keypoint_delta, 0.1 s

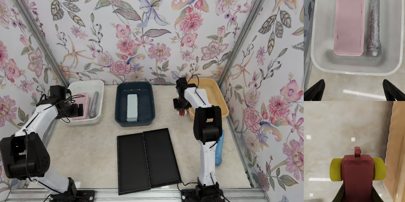R 188 817 624, 4 97 24, 99 -6 8, 27. L -431 737 529, -8 88 47, 99 0 17, 92. Camera 888, 1 77 64, 100 -1 0

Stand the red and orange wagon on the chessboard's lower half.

R493477493528498503474501498 L500500500504500501496500500
